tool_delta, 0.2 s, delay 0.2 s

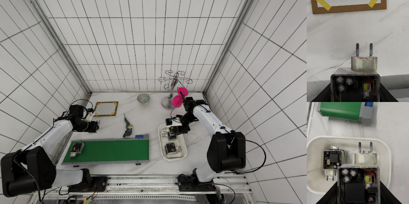R 134 657 325, -46 88 -9, -17 1 99, 59. L -414 698 358, 2 94 33, 100 -1 -4, 59. Camera 800, 0 76 65, 100 0 0

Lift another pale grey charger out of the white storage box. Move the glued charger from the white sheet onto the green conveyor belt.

R500500500500500500486 L452503467501503498486
